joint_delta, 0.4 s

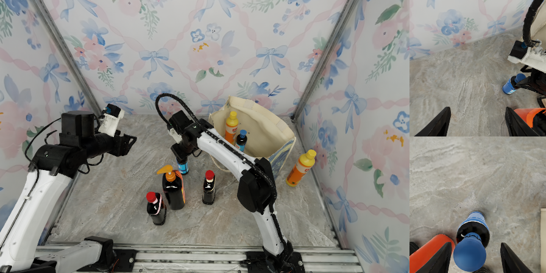R joints 44 123 120 -61 0 1, 377 47 161, 31 29 -91, 67 -74 -1, 56. L joints -8 66 80 -50 10 8, 323 226 326, 75 -29 -59, -37 -93 -2, 65. Camera -112 -52 856, 64 1 -77, 1 -100 0

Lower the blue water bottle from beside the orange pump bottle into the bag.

R503512489512501502444 L500500500500500500499
